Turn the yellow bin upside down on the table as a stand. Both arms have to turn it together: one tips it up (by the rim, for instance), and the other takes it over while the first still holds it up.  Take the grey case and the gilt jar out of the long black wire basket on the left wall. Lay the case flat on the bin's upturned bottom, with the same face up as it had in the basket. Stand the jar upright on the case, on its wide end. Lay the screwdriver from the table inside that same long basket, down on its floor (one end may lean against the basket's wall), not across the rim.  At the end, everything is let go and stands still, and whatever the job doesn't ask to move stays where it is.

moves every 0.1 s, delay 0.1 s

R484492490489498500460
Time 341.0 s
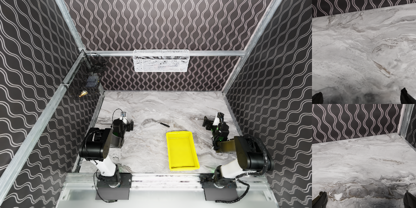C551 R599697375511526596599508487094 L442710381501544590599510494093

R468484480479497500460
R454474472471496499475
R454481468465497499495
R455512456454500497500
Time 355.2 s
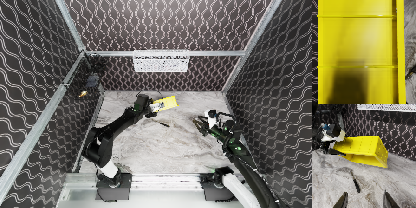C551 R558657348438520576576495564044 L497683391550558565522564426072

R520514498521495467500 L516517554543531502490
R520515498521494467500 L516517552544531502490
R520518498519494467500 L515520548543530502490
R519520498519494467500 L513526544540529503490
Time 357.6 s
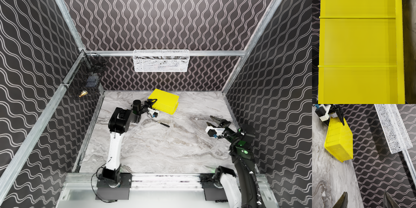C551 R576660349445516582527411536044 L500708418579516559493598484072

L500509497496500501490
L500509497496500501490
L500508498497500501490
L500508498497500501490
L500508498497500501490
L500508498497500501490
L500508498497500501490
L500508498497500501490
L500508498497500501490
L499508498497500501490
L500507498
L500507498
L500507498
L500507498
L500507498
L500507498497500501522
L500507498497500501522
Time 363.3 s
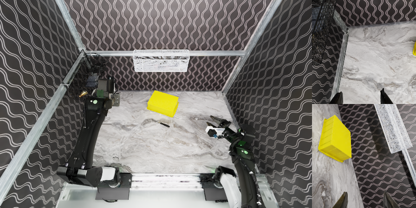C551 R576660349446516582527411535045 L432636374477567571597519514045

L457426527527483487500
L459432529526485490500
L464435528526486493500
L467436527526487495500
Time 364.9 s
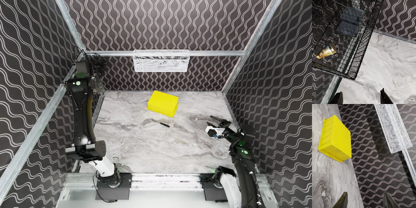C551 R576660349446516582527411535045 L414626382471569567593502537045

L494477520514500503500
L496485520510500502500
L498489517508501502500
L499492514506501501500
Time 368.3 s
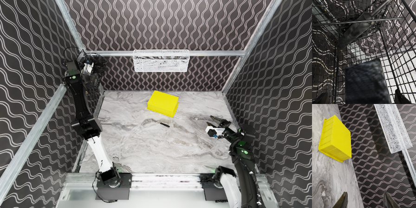C551 R576660349446516582527411535045 L389643424489557581594532491079

L501506498498499495500
L501506498498499496500
L501505498498500496500
L501504499499500497500
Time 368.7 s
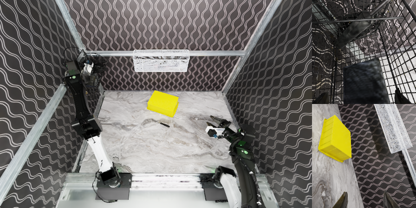C551 R576660349446516582527411535045 L389643424490558581595530491079

L500503499
L500502499
hold
hold
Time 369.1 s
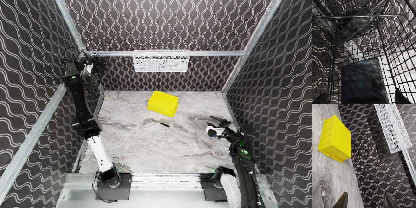C551 R576660349446516582527411535045 L389644424491559580596527491079

hold
L500498499
L500496499
L500495499
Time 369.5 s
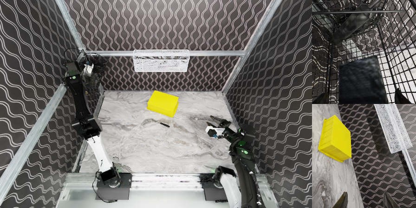C551 R576660349446516582527411535045 L389646424491560579596526490079

L500493499
L500490499
L500489499
L500489499
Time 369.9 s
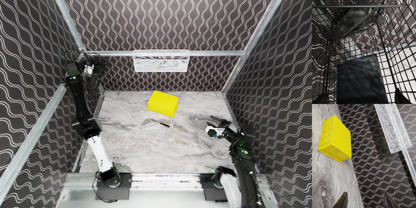C551 R576660349446516582527411535045 L389647424492561579596526490079

L500490499
L501492499
L501496500
L500498500
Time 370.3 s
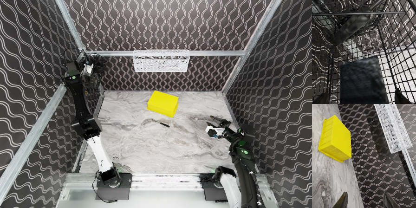C551 R576660349446516582527411535045 L389645424491559580596527491079

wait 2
L499503501499500500500
L498507502
L497511503497500500500
L496519503495500499500
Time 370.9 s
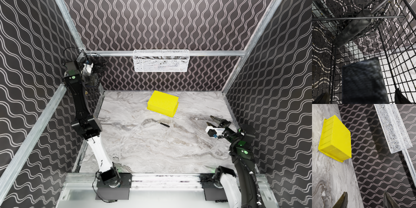C551 R576660349446516582527411535045 L389644424491558581596528491079

L497522503494500499500
L496533504492501498500
L497538505490501498500
L497537505491500497500
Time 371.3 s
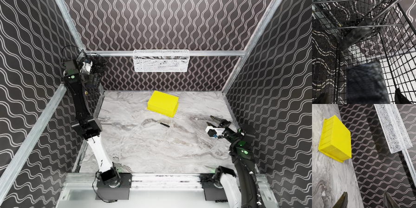C551 R576660349446516582527411535045 L389641424490556582595529491079

L496537504491498495500
L495536502491496493500
L494537501492494492500
L493537501492492491500
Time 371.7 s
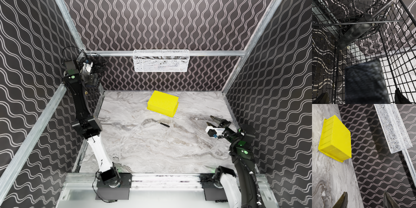C551 R576660349446516582527411535045 L388643424490558581596528492079

L493535500493491490500
L493520499496490491500
L493514499497490492500
L494511499498491492500
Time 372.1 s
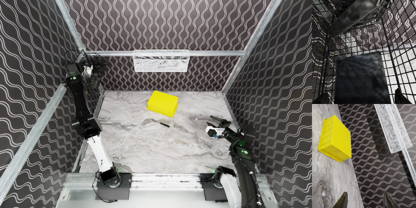C551 R576660349446516582527411535045 L388650424491563577598520496079

L495511499497491491500
L496512499497491491500
L496515499496491491500
L495527499493491489500
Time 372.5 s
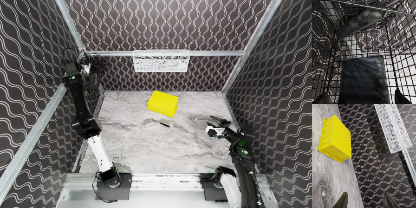C551 R576660349446516582527411535045 L387646423489560579599513504079

L495528500493492491500
L495528501493494494500
L495531501492496495500
L495531501492497496500
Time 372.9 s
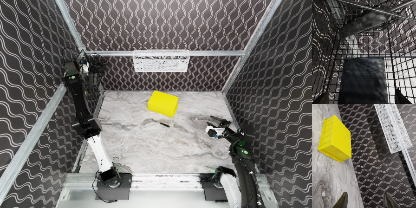C551 R576660349446516582527411535045 L387645423489561579599509508079

L495531502492497496487
L495530502493497497487
L496527502493498497492
L498520500495499498500
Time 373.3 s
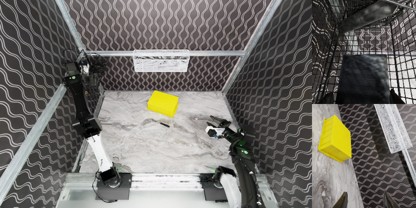C551 R576660349446516582527411535045 L386650423489564576599506509067

L499510500
L499510499
L500510498497500499500
L500510497496500500500
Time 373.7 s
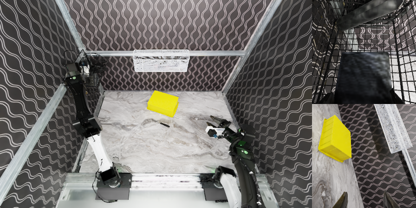C551 R576660349446516582527411535045 L386650424489564576599506510067

L500509497496500500500
L500509497496500500500
L500509497496500500500
L500509497496500500500
L500508497497500500500
L500508498497500500500
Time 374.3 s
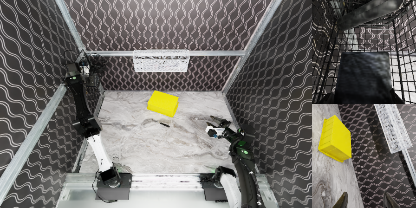C551 R576660349446516582527411535045 L386650424489564576599506510067

L500508498
L500508498
L500507498
L500507498
L500507498
L500507498
L500507498
L500507498
L500507498
L500507498
L502503499498503504513
L503498500499507508513
